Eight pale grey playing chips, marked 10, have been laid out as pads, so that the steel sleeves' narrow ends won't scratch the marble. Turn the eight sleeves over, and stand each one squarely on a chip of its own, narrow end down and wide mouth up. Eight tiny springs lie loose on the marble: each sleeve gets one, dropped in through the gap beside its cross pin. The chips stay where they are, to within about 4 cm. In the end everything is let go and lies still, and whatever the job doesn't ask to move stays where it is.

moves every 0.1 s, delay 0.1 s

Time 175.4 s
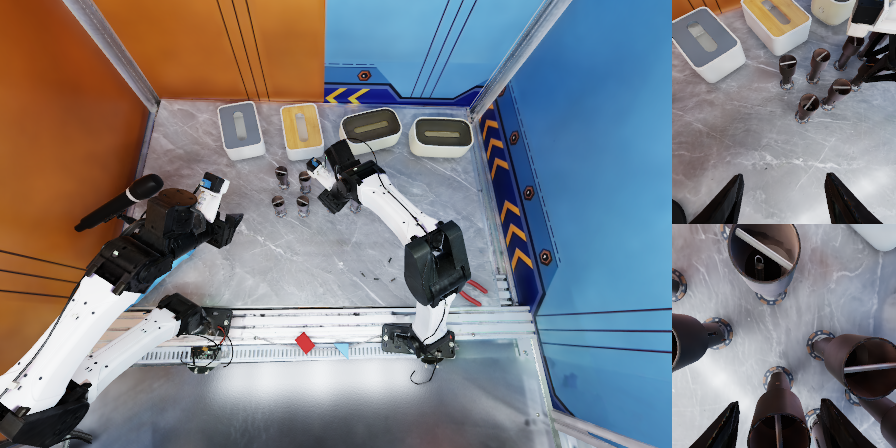C570 R504694340474594523563498578059 L444660313530571564591500458060

R508477484
R512464475
R521469453495501497500
R528483434490503494500
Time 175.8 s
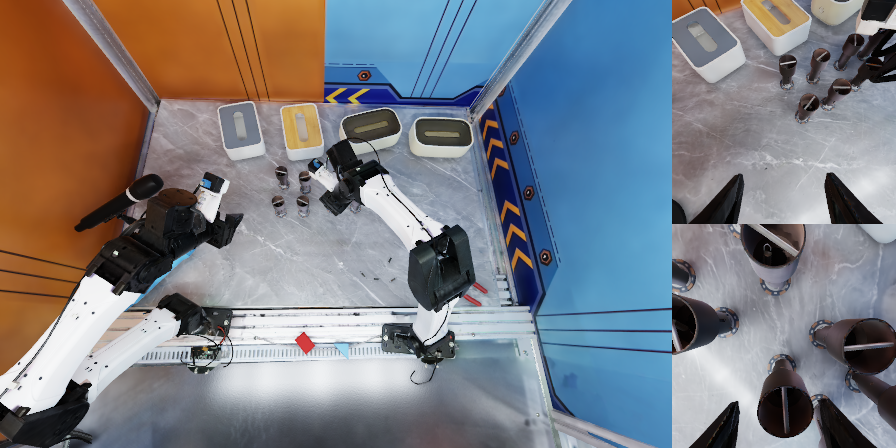C570 R506690336475594523563498578059 L444660313530571564591500458060

R534507421484505489500
R535522417481506486500
R536528419482507485500
R537527421484507484500
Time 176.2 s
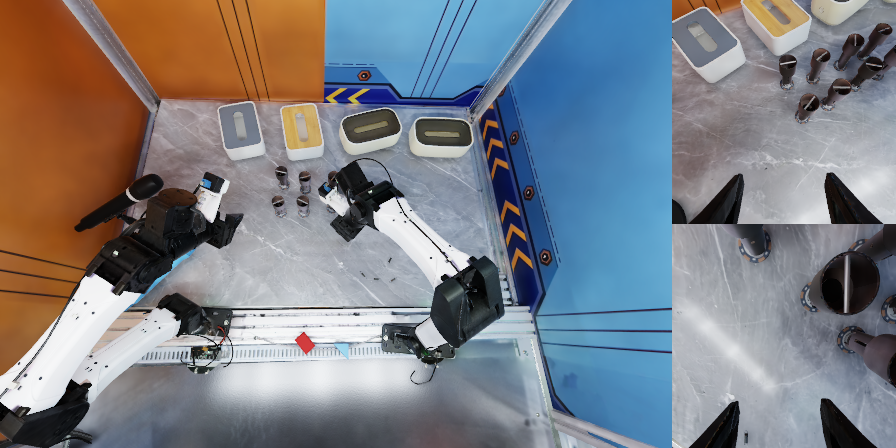C570 R515690314483598511564503576059 L444660313530571564591500458060

R535527429487507484500
R532528435489507484500
R525529454491506486500
R519528469494506488500
